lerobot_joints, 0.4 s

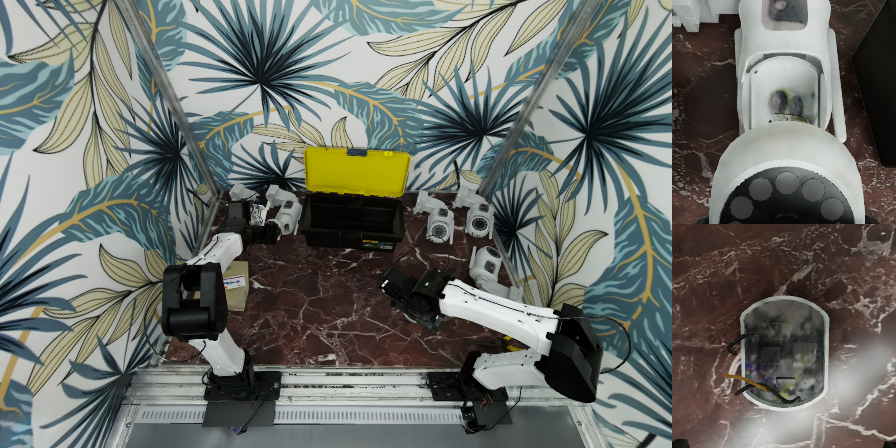R joints 51 76 52 -64 21 87, 178 -177 100, 28 -20 -94, -58 -81 0, 84. L joints 3 97 64 -15 16 8, 449 283 117, 64 -25 -72, -24 -96 12, 62. Camera -125 58 884, 62 0 -79, 0 -100 0
{"right_j1.pos": 51.1, "right_j2.pos": 76.0, "right_j3.pos": 52.0, "right_j4.pos": -64.3, "right_j5.pos": 21.2, "right_j6.pos": 86.8, "right_grip.pos": 94, "left_j1.pos": 3.1, "left_j2.pos": 97.3, "left_j3.pos": 63.7, "left_j4.pos": -14.8, "left_j5.pos": 16.4, "left_j6.pos": 8.5, "left_grip.pos": 68}

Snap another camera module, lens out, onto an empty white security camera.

{"right_j1.pos": 51.1, "right_j2.pos": 76.0, "right_j3.pos": 52.0, "right_j4.pos": -64.3, "right_j5.pos": 21.2, "right_j6.pos": 86.8, "right_grip.pos": 95, "left_j1.pos": 3.2, "left_j2.pos": 98.0, "left_j3.pos": 63.8, "left_j4.pos": -14.6, "left_j5.pos": 16.6, "left_j6.pos": 9.2, "left_grip.pos": 55}
